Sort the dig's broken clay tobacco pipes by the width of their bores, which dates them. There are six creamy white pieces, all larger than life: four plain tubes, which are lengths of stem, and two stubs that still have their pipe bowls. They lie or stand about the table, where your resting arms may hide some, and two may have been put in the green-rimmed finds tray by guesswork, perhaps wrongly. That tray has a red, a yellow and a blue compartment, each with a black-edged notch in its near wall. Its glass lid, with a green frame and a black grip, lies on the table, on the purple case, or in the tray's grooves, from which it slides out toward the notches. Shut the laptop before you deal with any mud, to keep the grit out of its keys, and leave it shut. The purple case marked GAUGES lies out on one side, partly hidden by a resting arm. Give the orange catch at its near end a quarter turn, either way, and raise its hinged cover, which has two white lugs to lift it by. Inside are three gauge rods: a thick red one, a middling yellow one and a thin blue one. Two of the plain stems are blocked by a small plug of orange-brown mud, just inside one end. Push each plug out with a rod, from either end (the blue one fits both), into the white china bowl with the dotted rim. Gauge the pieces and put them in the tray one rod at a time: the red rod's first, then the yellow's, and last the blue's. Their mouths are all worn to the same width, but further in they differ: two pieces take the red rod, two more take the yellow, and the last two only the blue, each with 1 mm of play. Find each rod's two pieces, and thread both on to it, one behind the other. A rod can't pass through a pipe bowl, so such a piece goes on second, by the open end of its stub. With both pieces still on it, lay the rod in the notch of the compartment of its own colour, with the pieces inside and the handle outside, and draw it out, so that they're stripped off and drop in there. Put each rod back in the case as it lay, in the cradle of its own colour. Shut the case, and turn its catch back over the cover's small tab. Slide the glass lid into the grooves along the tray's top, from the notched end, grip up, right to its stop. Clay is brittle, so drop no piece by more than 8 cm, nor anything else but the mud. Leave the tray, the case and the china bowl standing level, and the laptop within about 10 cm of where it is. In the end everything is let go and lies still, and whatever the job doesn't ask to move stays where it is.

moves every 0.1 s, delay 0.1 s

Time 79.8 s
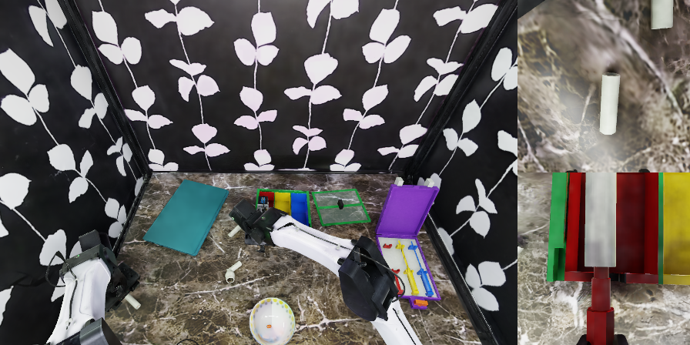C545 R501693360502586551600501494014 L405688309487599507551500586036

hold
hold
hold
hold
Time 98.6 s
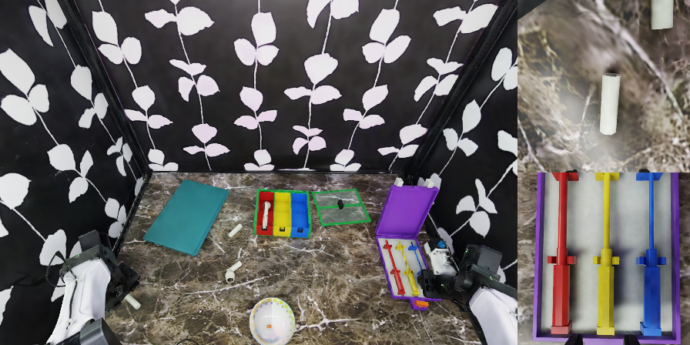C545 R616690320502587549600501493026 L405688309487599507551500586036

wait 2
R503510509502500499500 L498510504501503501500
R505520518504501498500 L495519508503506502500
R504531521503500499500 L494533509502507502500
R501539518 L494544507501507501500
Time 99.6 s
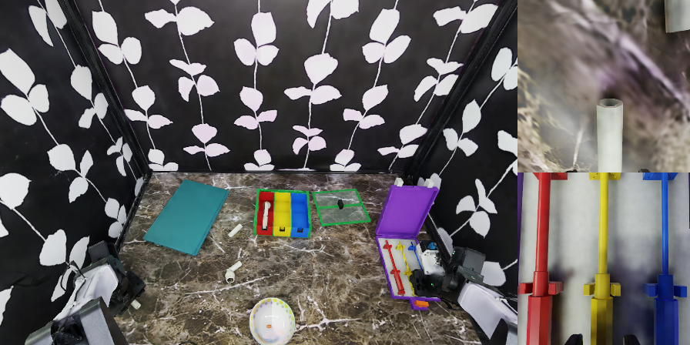C545 R617701325502586551600501493026 L403703310486599508557501582036

R499519499 L501516501
R499513499 L501511500
R499508499 L502508499
R498508498 L504508497
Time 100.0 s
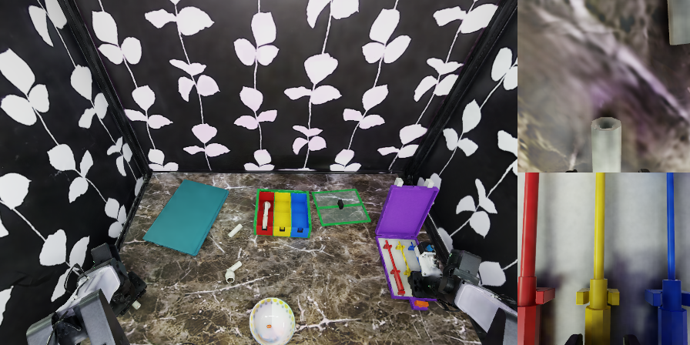C545 R617705326502586551600501493026 L402705311485598510557500582036

R497509496 L505509497
R497509496 L505508496
R497509496 L505507497
R498506497 L503504498
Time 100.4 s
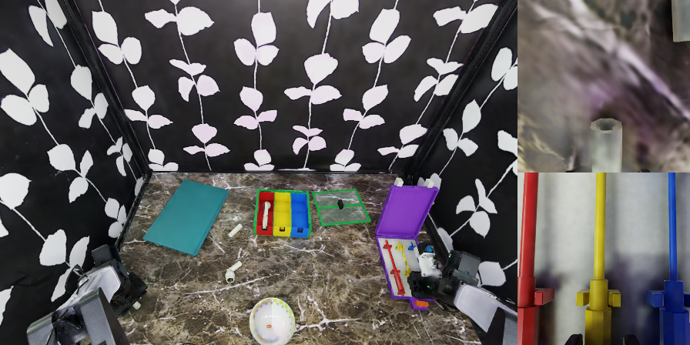C545 R617706325502586551600501494026 L403707311487599509557500582036

R500503499 L501502500
hold
hold
hold
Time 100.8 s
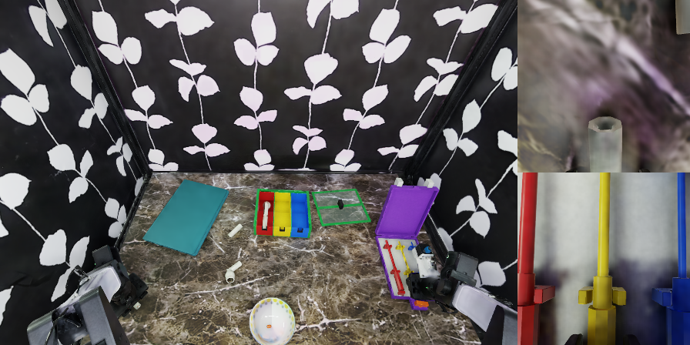C545 R616707325502586550600501494026 L403708311488599509557500582036

hold
R500500499500501500474 L500500499500500500464
R500500499500501500474 L500500499500500500464
R500500499500500500487 L500500500500500500485
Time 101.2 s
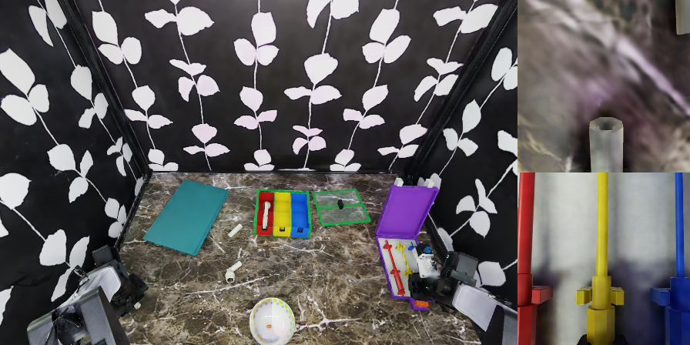C545 R616707325503586550600500493014 L403708311488599509557499582016

R499500499500500500487 L500500500500500500485
R499500499500500500487 L500500500500500500485
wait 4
R498496498498500501490 L502490498499501499490
R497492496497500502490 L505480497499502498490
R497481497498498501490 L516473499500509495490
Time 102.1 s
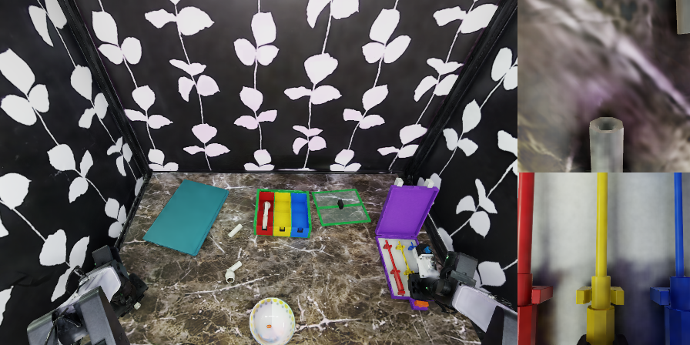C545 R616707325503586550600500493014 L404707310488599509558500582016

R497470498499496501490 L526467502501516492490
R486465499503486499490 L544470504502527488490
R476465501506477497490 L559476502501535484490
R464472501510467496490 L569480499500540482490
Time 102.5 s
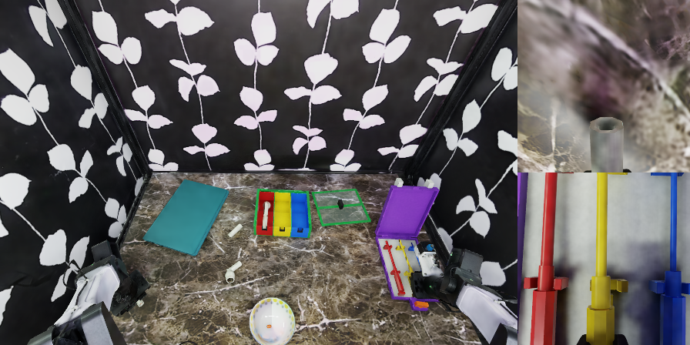C545 R614700323502586550600499498014 L411700311496599511570495571016

R457478502512461496490 L570480497500541481490
R454483501513459496490 L569478496501541481490
R451489497513459496490 L568477495502540480490
R450490496513459496490 L568477491502540480490
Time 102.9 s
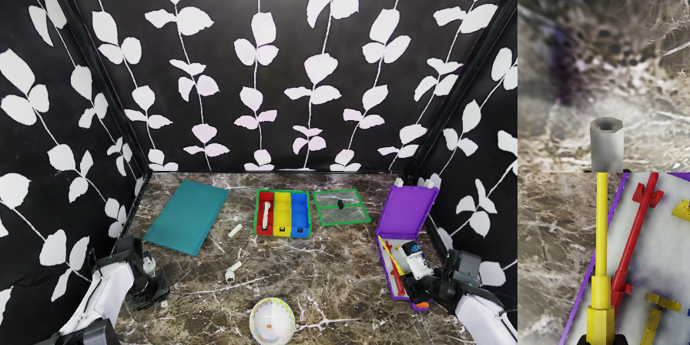C545 R603695323488582556595493531014 L431697310518598506591481537016

R451488496514459496490 L568477488501540480490
R452487497514459496490 L567476484501540480490
R452487497514459496490 L566476481501539479490
R452488496514459496490 L565477476500539479490
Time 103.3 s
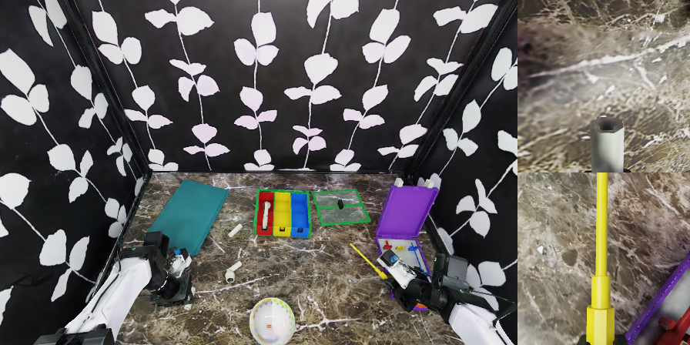C545 R589693321470577556575483564014 L451692306535593495593465496016

R452488495514459496490 L564478472499538479490
R453488494514460497490 L564478468498538479490
R453488494514460497490 L563477466498538479490
R454488494513460497490 L561477466498537479490
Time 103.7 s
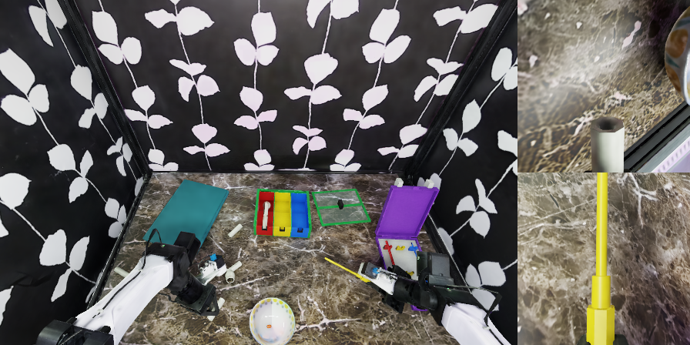C545 R575692319453574548544472585014 L470689297545586477576449460015

R454486496514460497490 L559478467498536480490
R454482499515460498490 L552481476497528484490
R454480501516460499490 L547483484498522487490
R454480500515461499490 L538487497499512491490
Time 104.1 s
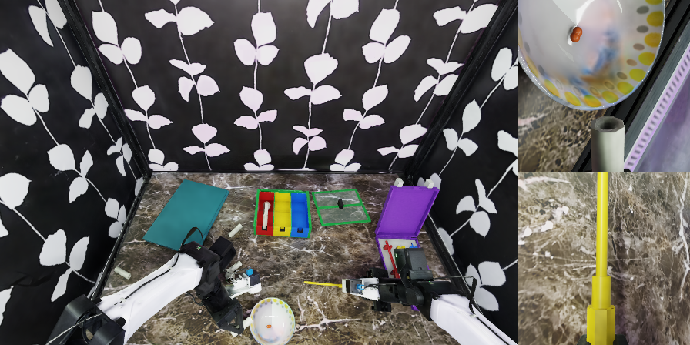C545 R561693316441574533505463593014 L486686287544579457548439437015

R455482499514462499490 L532490506500506493490
R455482498511468499490 L522491507499502495490
R455484497508473500490 L514492504499500496490
R459485492505482502490 L509491500499500496490
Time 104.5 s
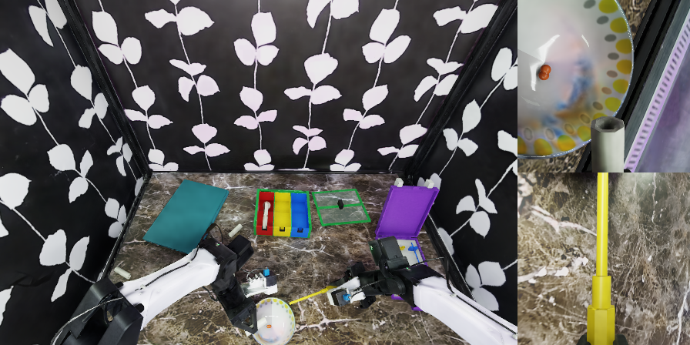C545 R548690315435574517470454584014 L494685288544577454541437434015

R464487489503489503490 L508491499499500497490
R478488495503495503490 L507491499498500497490
R488489502502499503490 L507491499498500497490
R496490507502501502490 L506492499498500497490
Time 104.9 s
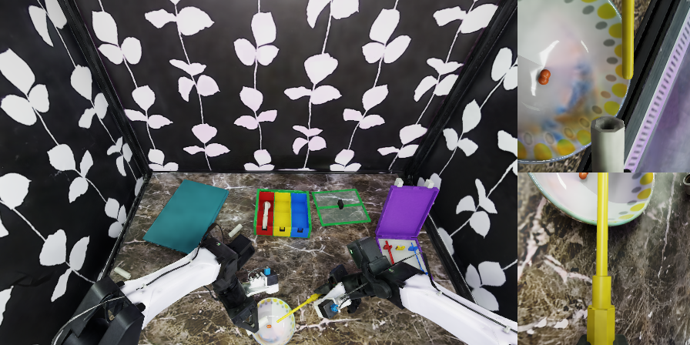C545 R538689310433574508458453578014 L495685289544577454540437434015

R497490507502501502490 L503495498
R497490508503501503490 L501497497
R497489508502501503490 L499499497
R497489507502501503490 L499500498
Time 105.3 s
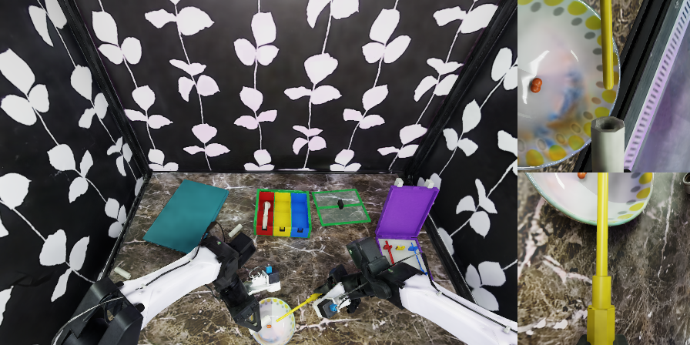C545 R538689310433574508458453578014 L496683289546575453538435434015

R497490505502500502490
R498493503
R499496501
hold
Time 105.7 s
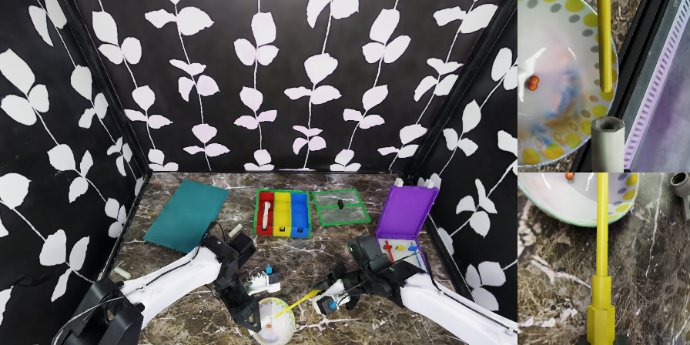C545 R537687312432573510459451577014 L496683288546575452538435435016

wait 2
R499500498
hold
L501500502501499501490
L503501503
L504501504
L505501505
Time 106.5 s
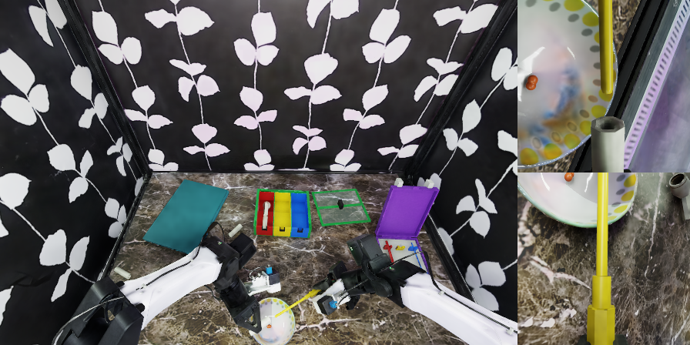C545 R537687312432572510460451577014 L496683288546575452539434435016

L504501505
L503500505
L502500505503500499490
L502500505503500499490
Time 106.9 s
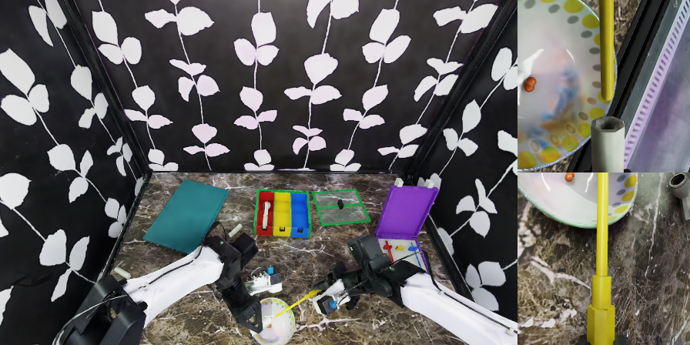C545 R537687311432572510460451577014 L497683288545575452540434436016

L502501505503500499490
L502501505503500499490
L502501504
L501501504
L500500502
hold
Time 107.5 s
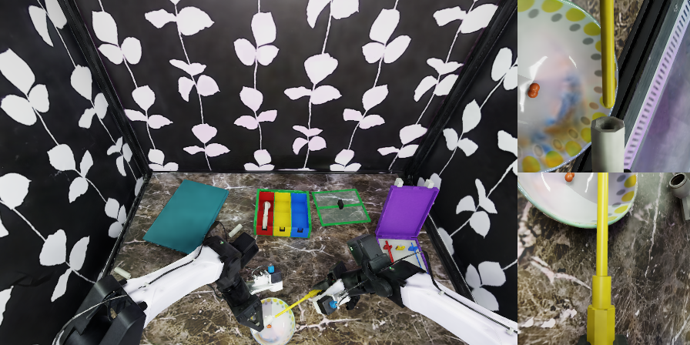C545 R537687311432572510460451577014 L497683289546575453539435435016

hold
hold
hold
L503500502
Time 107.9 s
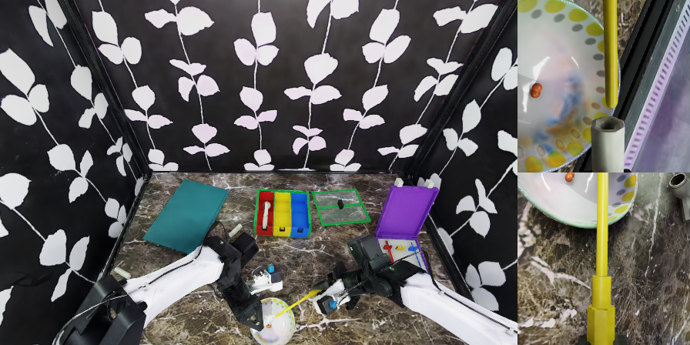C545 R537687311432572510460451577014 L497683289546576453539436434016

L506500504
L508500505
L509502505
L508503504
L510502505
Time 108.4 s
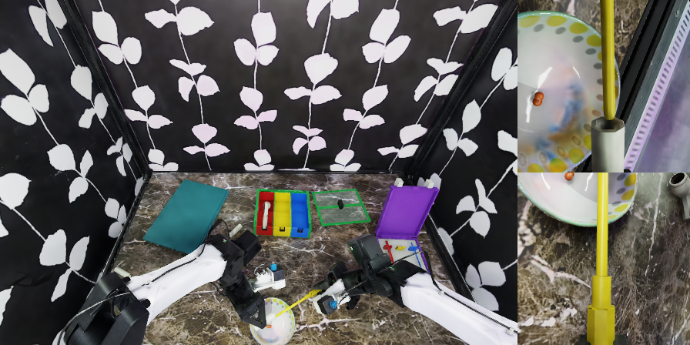C545 R537687312432572510460451577014 L499683290546576454539436434016

L509501505
L507500505
L504500504
L503500503
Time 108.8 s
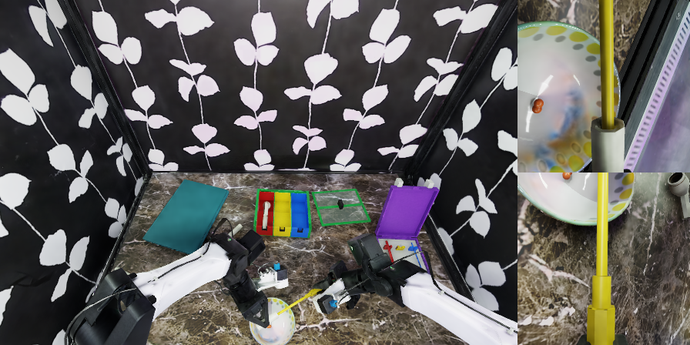C545 R537687312432572511460451577014 L501683291545576453540436434016

L503500502
L503500502
L502500502
L502500502
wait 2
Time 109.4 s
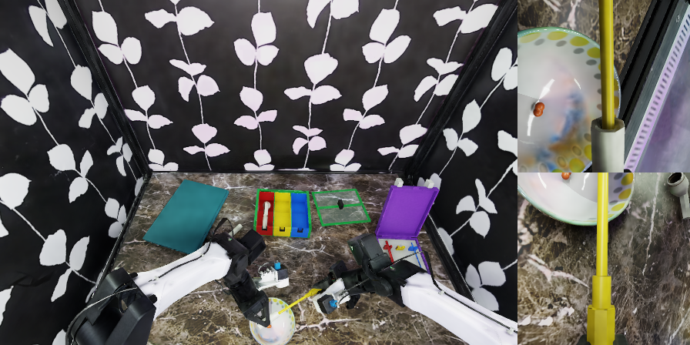C545 R537686312432572511460451577014 L501683291545576453539436434016

hold
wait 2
L505501503499499500507
L510502506
L515502509
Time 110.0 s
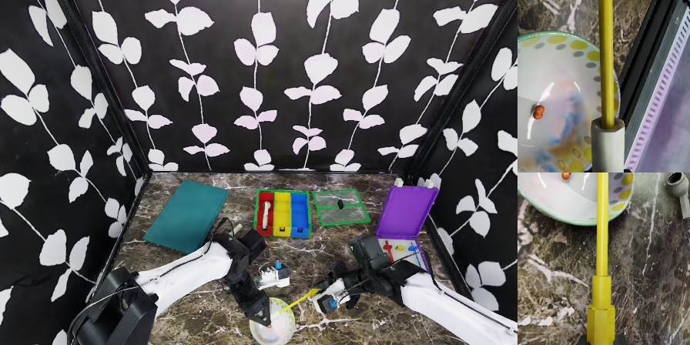C545 R537687312432572511460451577014 L502684292546575453539435435016

L517503511
L518503512
L518503512
L519502513
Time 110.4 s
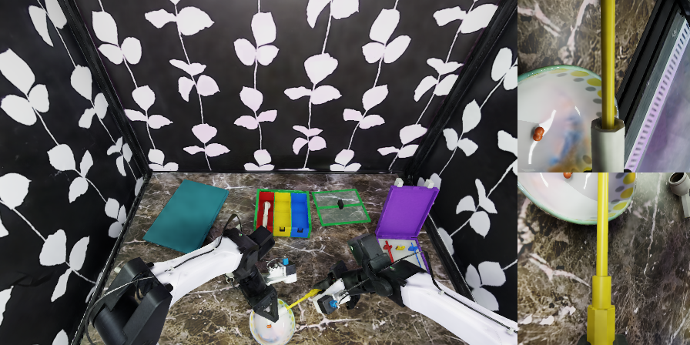C545 R537687312432573511460451577014 L508684295545575452540434436016

L519502514
L520502515
L521502516
L515502512503500499500
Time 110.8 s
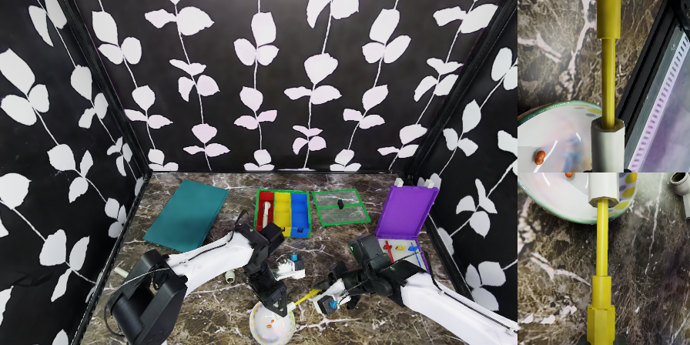C545 R537687312432573511459451577014 L513684298545575451540434436016

L509501508503500499500
L504501505503500499500
L503501505
L503501505
L503501505
L503501505
L503501505
L502501505
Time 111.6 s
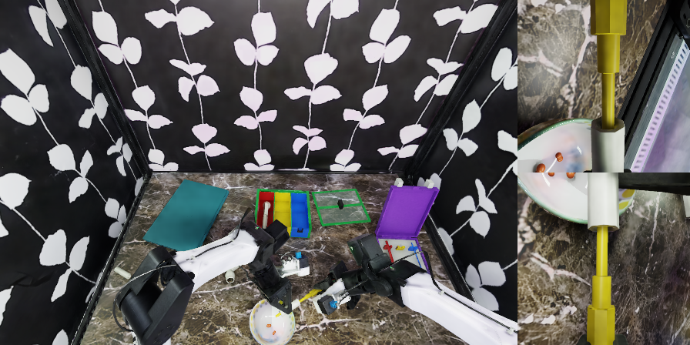C545 R537687312432573511459451577014 L516685299545575451540434436016

L502501504
L502501504
L503501504
L502501504
L502501503
L502501502
L502500502
